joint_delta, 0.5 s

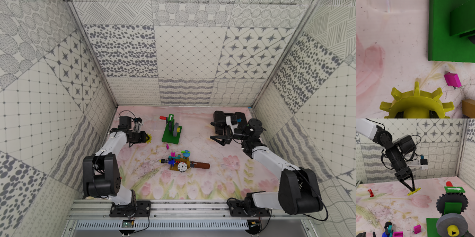R joints 6 78 43 35 -75 0, 303 -113 286, 17 99 0, 99 -17 -1, 79. L joints 6 88 60 -36 28 3, 357 261 118, 41 -44 -80, -15 -90 42, 24. Camera -116 76 888, 64 -1 -77, 0 -100 2

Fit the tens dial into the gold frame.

R500500500500500500501 L374366364811744508476
